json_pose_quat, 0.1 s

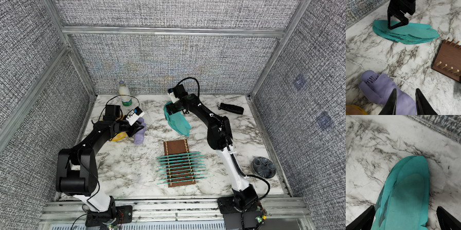R 574 -35 63, 49 28 -83, 46 -89 -2, 90. L 399 163 139, 42 -66 -63, -84 -54 0, 25. Camera -123 50 896, 61 -7 -79, -8 -100 3
{"right": {"position": [0.574, -0.035, 0.063], "rotation": [0.080, -0.930, -0.222, -0.283], "gripper": 0.090}, "left": {"position": [0.399, 0.163, 0.139], "rotation": [0.208, 0.791, -0.434, 0.379], "gripper": 0.025}}

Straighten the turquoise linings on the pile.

{"right": {"position": [0.581, -0.037, 0.064], "rotation": [0.073, -0.928, -0.213, -0.297]}, "left": {"position": [0.397, 0.162, 0.136], "rotation": [0.212, 0.792, -0.431, 0.376], "gripper": 0.026}}
